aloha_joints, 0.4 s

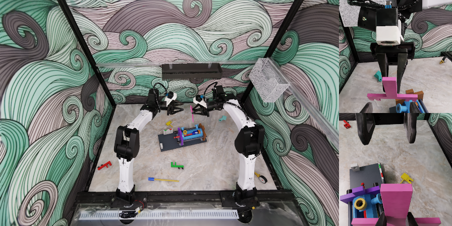R joints 10 124 119 -61 -57 -63, 455 -83 231, 8 86 -50, 100 -8 4, 21. L joints -17 122 100 5 74 19, 453 -3 280, -3 -100 -7, -100 4 -6, 42. Camera -114 61 905, 64 1 -77, -1 -100 -2
[-0.292, 2.135, 1.754, 0.090, 1.298, 0.335, 0.45, 0.170, 2.169, 2.085, -1.063, -0.989, -1.101, 0.22]

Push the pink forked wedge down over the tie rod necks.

[-0.292, 2.135, 1.754, 0.090, 1.298, 0.335, 0.44, 0.184, 2.169, 2.105, -1.042, -1.043, -1.097, 0.00]
